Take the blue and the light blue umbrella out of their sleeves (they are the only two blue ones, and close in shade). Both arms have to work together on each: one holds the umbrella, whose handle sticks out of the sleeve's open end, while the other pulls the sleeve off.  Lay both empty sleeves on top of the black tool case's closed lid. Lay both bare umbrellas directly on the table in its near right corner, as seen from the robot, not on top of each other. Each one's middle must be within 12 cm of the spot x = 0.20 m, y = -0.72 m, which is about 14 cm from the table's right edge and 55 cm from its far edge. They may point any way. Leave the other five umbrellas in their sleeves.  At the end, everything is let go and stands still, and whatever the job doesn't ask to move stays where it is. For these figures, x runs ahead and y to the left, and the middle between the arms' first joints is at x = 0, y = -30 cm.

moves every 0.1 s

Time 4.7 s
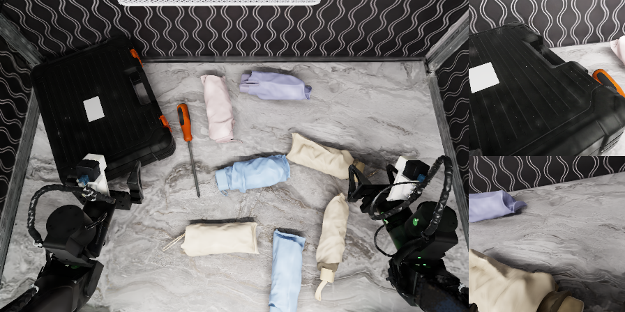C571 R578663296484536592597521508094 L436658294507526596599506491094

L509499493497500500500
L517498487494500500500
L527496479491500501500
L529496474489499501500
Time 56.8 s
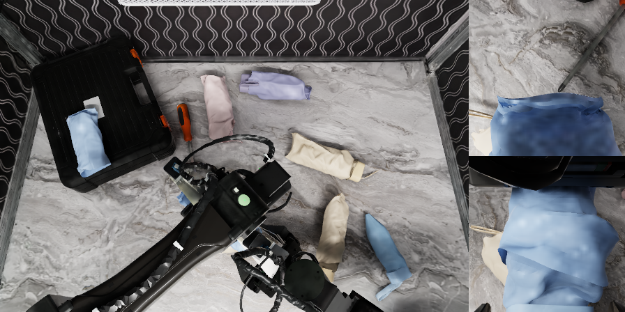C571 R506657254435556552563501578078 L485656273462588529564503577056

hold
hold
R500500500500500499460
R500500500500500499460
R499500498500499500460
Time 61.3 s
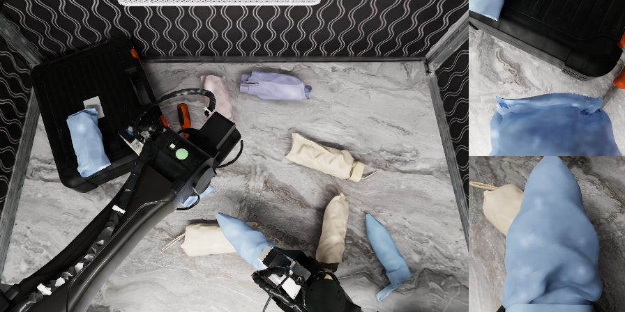C571 R517660245441565548563500578052 L465649288456584532561502580055

R498496502 L500503500
R499497501 L500503500
R499498501 L500503500
L500502499
L500503499
L500503499
L500502499
L500502499
L500502499
L500502499
L500502499
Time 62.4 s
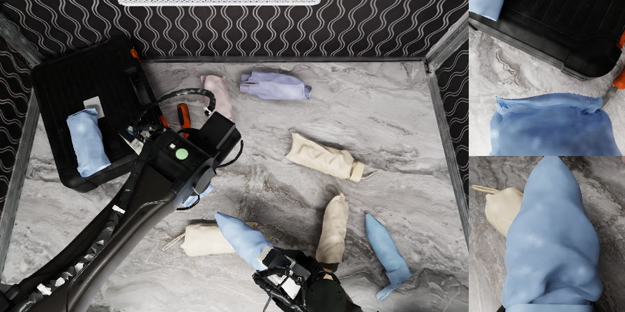C571 R517660245440564548563500578052 L465649288456584532561501579055

L500502499
L500502499
L500502499
L500502499
R511501503500502499490 L497502503499501500490
R522501506501505499490 L495502506500503500490
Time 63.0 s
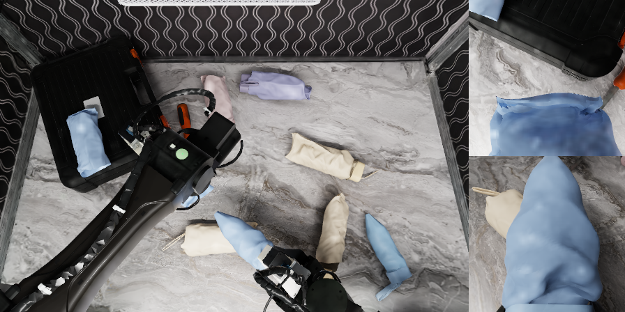C571 R517659245440563548563501578052 L465649288456584532561502579055

R535502509501508499490 L492502510500504500490
R544508508500508497490 L491500514500505499490
R549519505498508495490 L492496516501506499490
R550527501496507492490 L492495517501508498490
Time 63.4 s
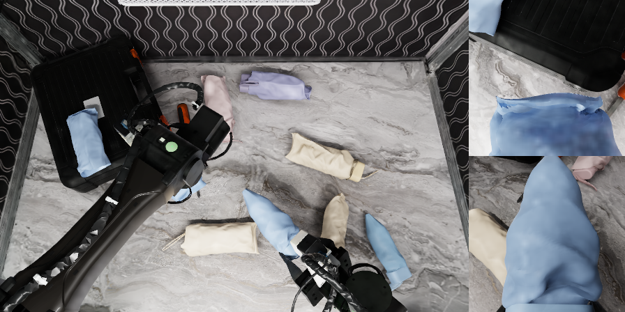C571 R530654253445557561574499567052 L461651292456584532563504578055

R548529498495505492490 L493496517501509498490
R539526496495503493490 L494495516501508498490
R538524497495503494490 L494493517501508497490
R537524497494503495490 L494492518502509496490
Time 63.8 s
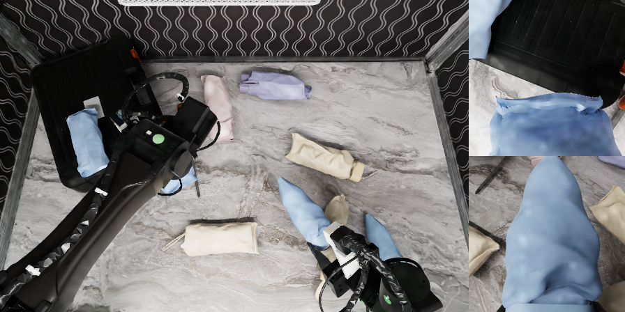C571 R545655258454557568581496558052 L456652296456584533567506574055

R529524494494500496490 L497492516502508496490
R530524495494501496490 L496492517502509496490
R530523495494501497490 L496492518502509496490
R522522493494499498490 L497491516502508496490
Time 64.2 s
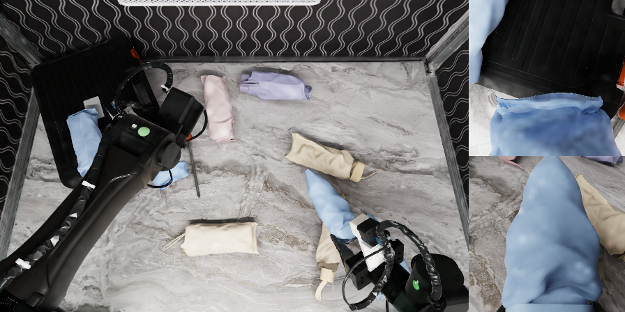C571 R555656261460558571585495552052 L454652300459584534571506570055

R526522495494501499490 L496491517502508496490
R527522495494500499490 L496492518502509496490
R522521494494499500490 L498492517503509496490
R526520491495501500490 L497492519503509496490
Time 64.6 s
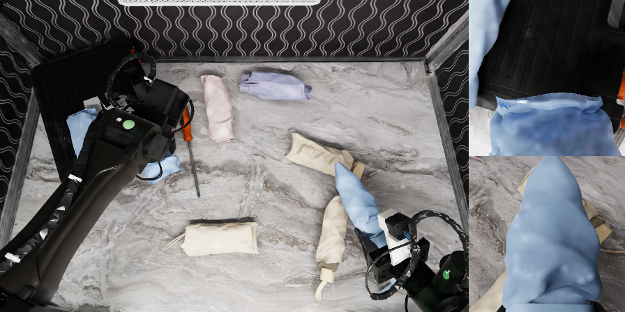C571 R570657263470559575591492542052 L449653304462585536575507565055

R525517488496501501490 L496492520503509496490
R519515487497500501490 L498492518503508497490
R520515482496501502490 L497492520503509497490
R520517476496501502490 L496492523503510496490
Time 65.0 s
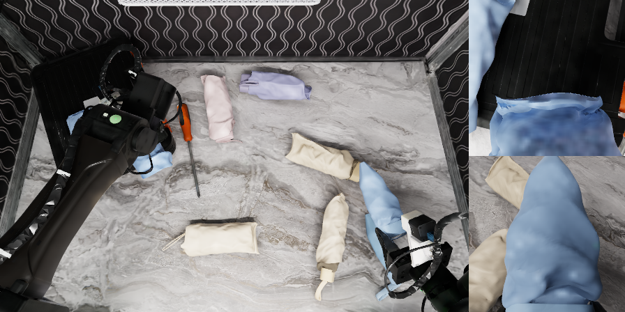C571 R582658262479558579594489533052 L446653307464586537579507561055

R511517476495499504490 L499493521503508496490
R511516474496500504490 L497493524503509496490
R509516471496499505490 L498494527503510496490
R514516468496501506490 L496497530503511497490
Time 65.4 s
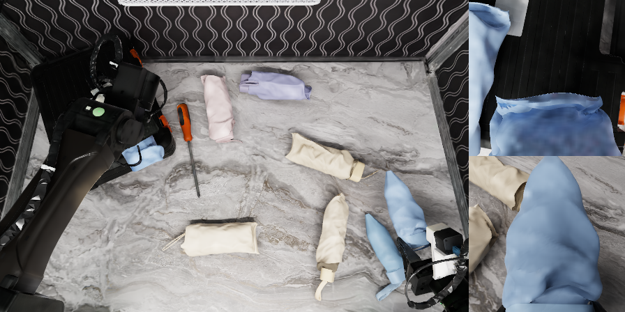C571 R594659257489559580596487523052 L442651311467586539583506556055

R517515467497502505490 L494500531502511497490
R513513470498500506490 L494503530502511497490
R513509472500500506490 L495503531502511497490
R501506481501497507490 L500501525503510497490
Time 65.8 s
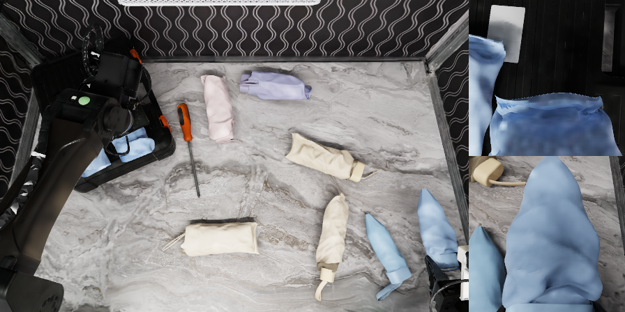C571 R608662247501561579598484511052 L437653317470587540586507550055

R500505482503497507490 L502503524503509496490
R502504482503498508490 L503505522503508496490
R505503482504500509490 L502506523503507496490
R506511484505501508490 L502510522502505496490
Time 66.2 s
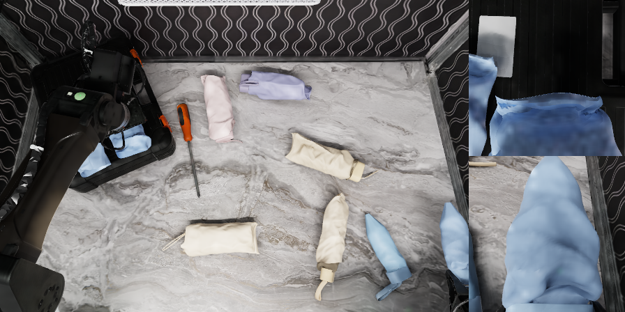C571 R618663240508562578598482504052 L435656320473588540589507545055

R503520486506500509490 L503511521503504496490
R501523488507500508490 L504510519503504496490
R495529494507499508490 L505510518503504496490
R486530501507497507490 L505510516503503496490
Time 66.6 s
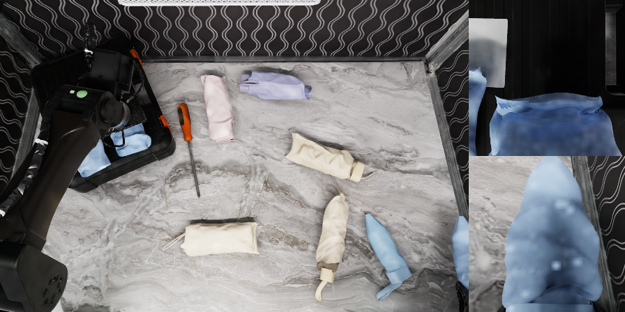C571 R626670235512563577598482500052 L435660322475589539590506544055

R478530505508496508490 L505510515503502496490
R476527506508497509490 L505509514503502497490
R477522506508497509490 L505508513503502497490
R477515507508497510490 L504507512503502497490
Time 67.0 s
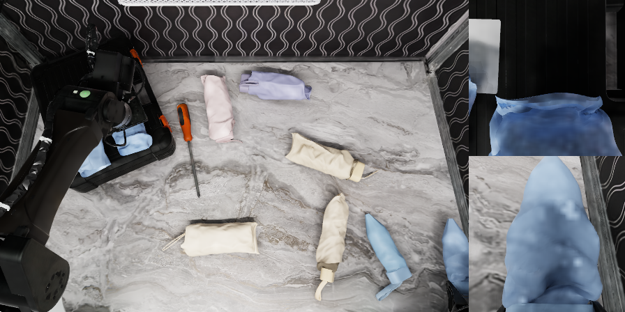C571 R626678235512563577598480501052 L435662323476589539590505544055

R476512507508497511490 L504507512502502497490
R474511506508498511490 L504508511502502497490
R471513506507498512490 L504509510502502497490
R469514506507498513490 L504507511502502497490
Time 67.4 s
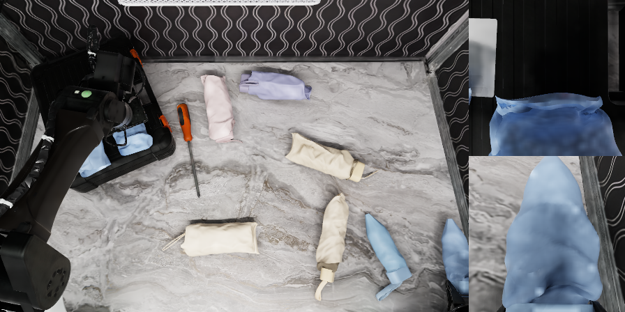C571 R627681235513562577597477501052 L434663324476589539590505544055

R470514506507498514490 L504506511502502497490
R470514506507498514490 L504507510502502497490
R469511506507498514490 L504506510502502497490
R469508506507498514490 L505504510503502497490
